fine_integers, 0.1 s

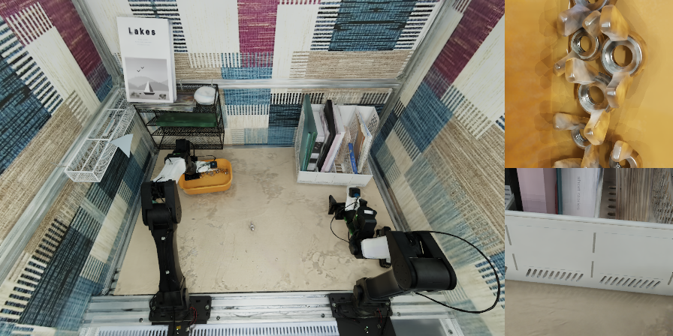R 368 -316 98, 97 -2 -26, -1 -100 4, 89. L 556 315 45, 46 -12 -88, -89 -12 -45, 23. Camera -104 64 904, 62 -1 -79, -2 -100 0
36798,-31605,9792,24647,283,18928,8920,55646,31495,4489,-21009,19107,-6362,2253

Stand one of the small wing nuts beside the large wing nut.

36809,-31609,9810,24642,279,18935,8920,55281,31666,4845,-20965,19097,-6301,2386
